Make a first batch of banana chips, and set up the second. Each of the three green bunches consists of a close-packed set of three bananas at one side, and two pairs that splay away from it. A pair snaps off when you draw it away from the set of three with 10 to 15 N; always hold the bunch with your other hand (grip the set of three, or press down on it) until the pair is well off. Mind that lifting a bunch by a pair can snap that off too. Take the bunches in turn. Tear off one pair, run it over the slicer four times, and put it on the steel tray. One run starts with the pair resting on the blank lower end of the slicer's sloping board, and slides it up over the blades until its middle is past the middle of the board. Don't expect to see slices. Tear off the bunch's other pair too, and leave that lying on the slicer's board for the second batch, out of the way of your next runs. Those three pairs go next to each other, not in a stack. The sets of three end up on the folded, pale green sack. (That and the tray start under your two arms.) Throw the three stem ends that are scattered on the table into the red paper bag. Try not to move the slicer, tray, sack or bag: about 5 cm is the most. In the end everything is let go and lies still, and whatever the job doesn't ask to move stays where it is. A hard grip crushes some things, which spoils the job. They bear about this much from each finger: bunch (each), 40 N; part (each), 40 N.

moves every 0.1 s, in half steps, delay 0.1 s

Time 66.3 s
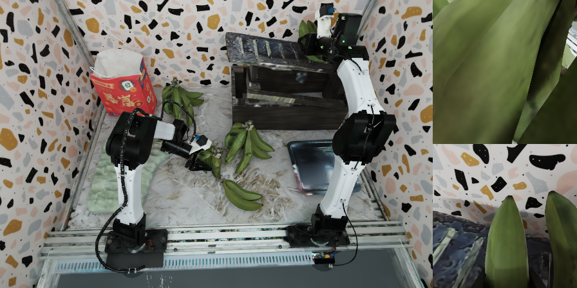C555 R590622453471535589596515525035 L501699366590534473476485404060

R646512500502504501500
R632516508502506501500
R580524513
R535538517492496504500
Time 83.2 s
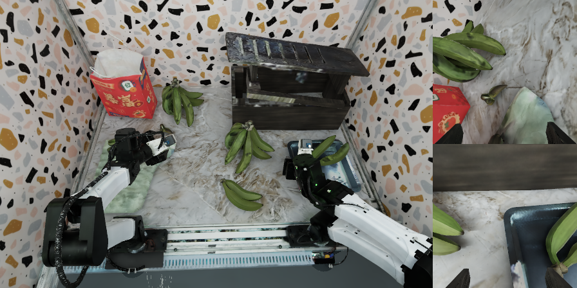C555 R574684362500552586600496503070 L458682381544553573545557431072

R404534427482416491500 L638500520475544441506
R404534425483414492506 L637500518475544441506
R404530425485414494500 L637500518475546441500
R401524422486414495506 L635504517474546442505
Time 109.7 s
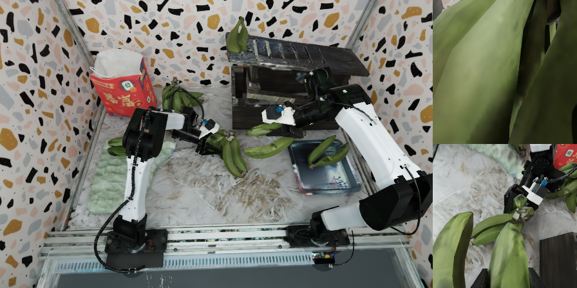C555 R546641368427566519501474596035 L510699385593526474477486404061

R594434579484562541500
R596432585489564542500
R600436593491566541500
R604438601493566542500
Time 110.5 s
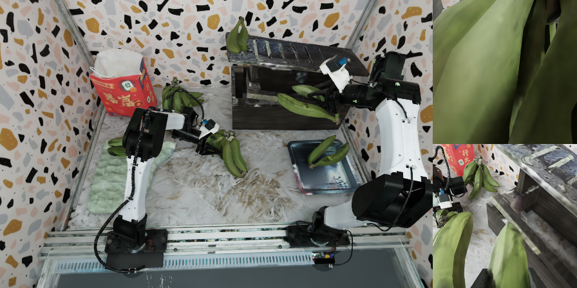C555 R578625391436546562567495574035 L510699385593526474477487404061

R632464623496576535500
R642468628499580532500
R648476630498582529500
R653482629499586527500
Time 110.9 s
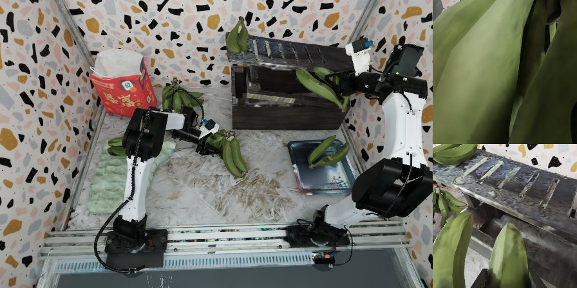C555 R597621408456541579589515542035 L510699385593526474477487404061

R658486630499586524500
R660492627499588522500
R654492625502584517500
R648494622505578514500
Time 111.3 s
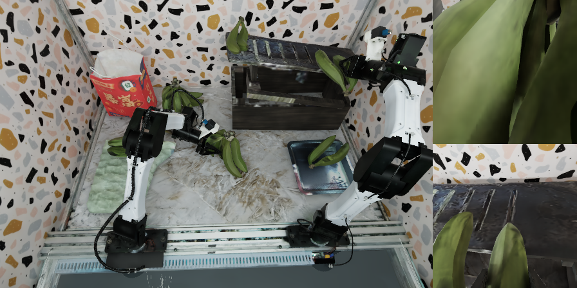C555 R615623425481545587595529506035 L510699385593526474477487404061

R621490605508562509500
R598486589510546503500
R568484556511532498500
R550482533512522497500
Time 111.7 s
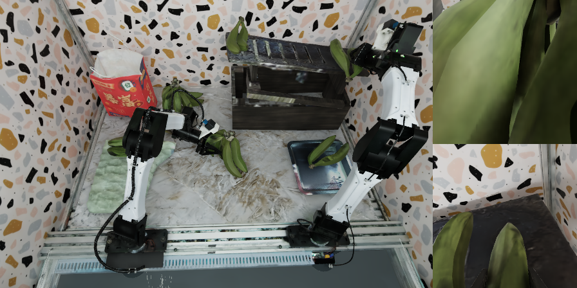C555 R627625438498546589593534484035 L510699385593526474477487404061

R538482519511516496500
R534482518512514494500
R531482519512512494500
R531482519513512492500
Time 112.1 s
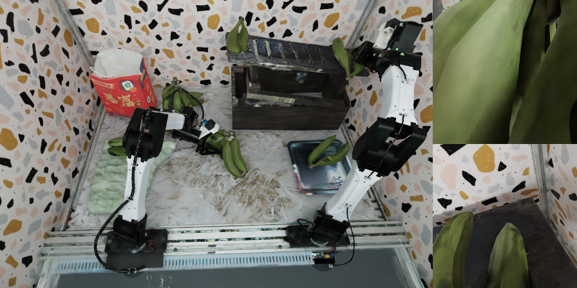C555 R628625438500546589592535482035 L510699385593526474477487404061

R528482519513510492500
R520482520512506494500
R515486516509504494500
R509490512506502495500
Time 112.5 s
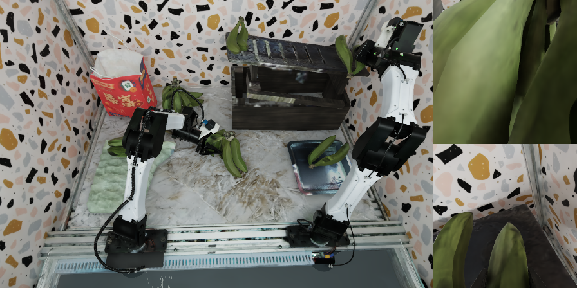C555 R631624440504544590592534479035 L510699385593526474477487404061

R504488505505500496500
R502486501
R498488499
R500492497
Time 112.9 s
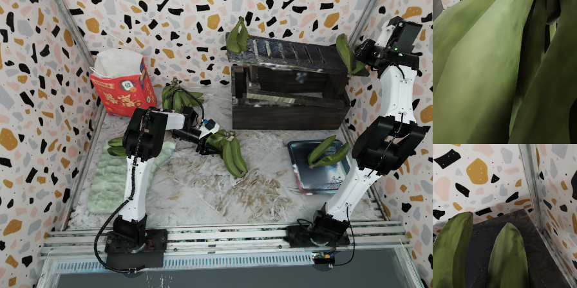C555 R631623441506542591592533479035 L510699385593527474477488404061

R500496497
R498496496
R498498496
R498498496
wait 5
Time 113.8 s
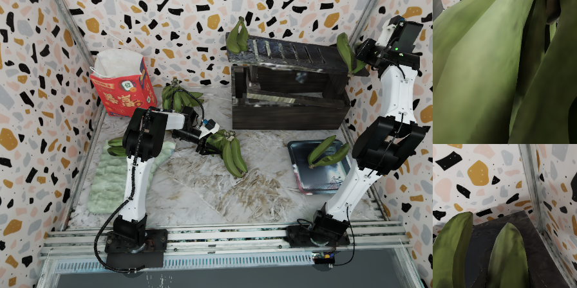C555 R632623441505542591592533480035 L510699385593527474477488404061

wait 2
R505538504481508505500
R512576511462516511500
R512604514453516512500
R512638511450512513500
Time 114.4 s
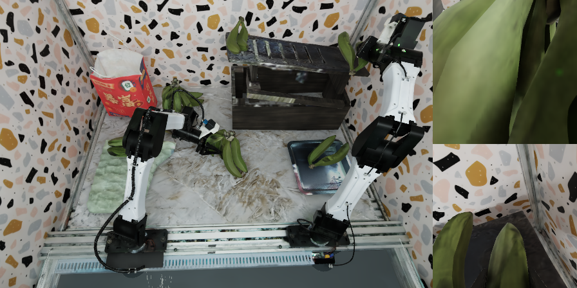C555 R634622442508546589591532475035 L510699385593527474477488404061

R500642500452508514500
R495612496463504512500
R484562501480502507500
R476550502485500506500
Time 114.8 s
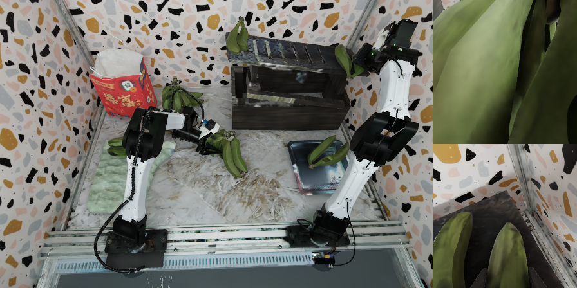C555 R635633442508557582589532469035 L510699385593527474477488404061

R426540504487498508500
R377528507488494509500
R320522509488490509500
R277514506490484510500
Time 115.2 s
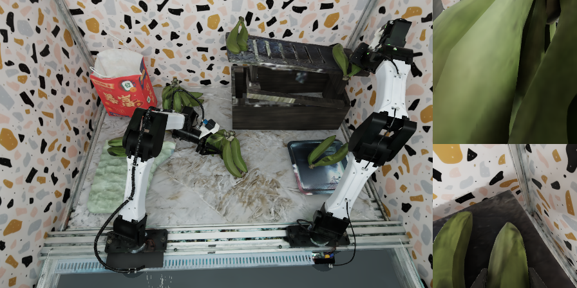C555 R629633443510557581589531467035 L510699385593527474477488404061

R263514501488482509500
R277516496487484508500
R318518495488486506500
R351518495489488504500
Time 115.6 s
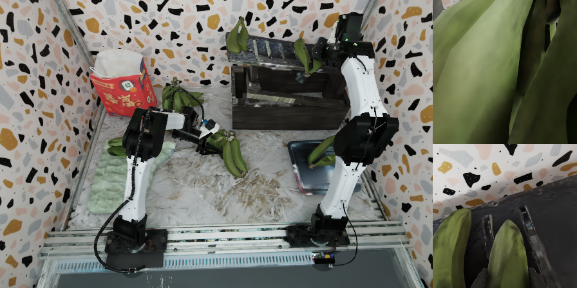C555 R588629445497556583593533481035 L510699385593527474477488404061

R410522497489494504500
R462528504490502503500
R505502514503512500500
R531470521516520495500
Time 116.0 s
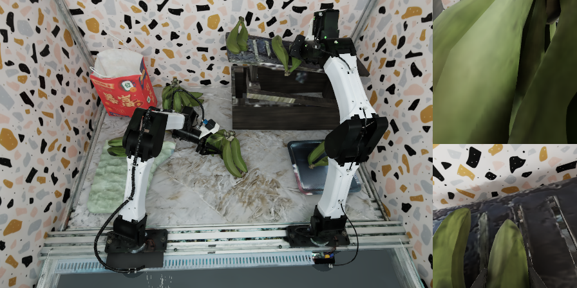C555 R575626444490556582593535488035 L510699385593527474477488404061

R581474519516520495500
R626480513515518494500
R674500502506518495500
R692514492502516494500
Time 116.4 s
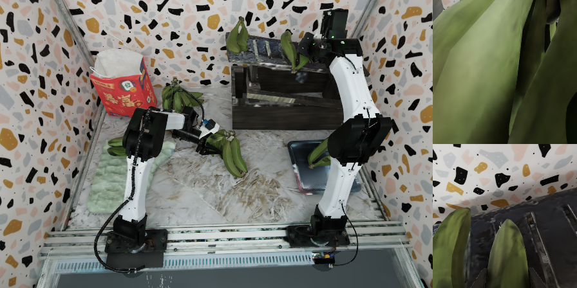C555 R592625446499552585592534480035 L510699385593527474477488404061

R681514489501512496500
R664514489502508497500
R637526491496506499500
R621546496489504502500
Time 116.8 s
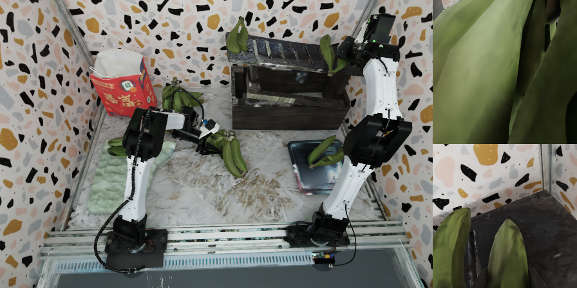C555 R625626442510552585590533470035 L510699385593527474477488404061

R568576504479500504500
R522608501468494509500
R492608501469494511500
R478590503474492511500
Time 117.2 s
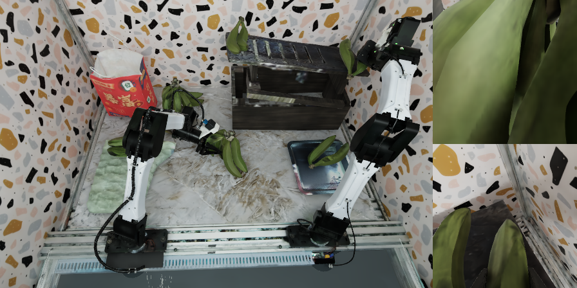C555 R636633441511557581588531465035 L510699385593527474477488404061

R474558505484494508500
R467542507490494507500
R419532511491490508500
R369522511493488510500
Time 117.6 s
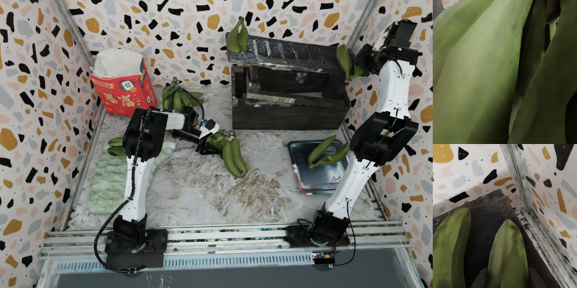C555 R635634442511559580588531465035 L510699385593527474477488404061

R313514511493484510500
R276506508491482508500
R264506504491480508500
R281510497488484506500
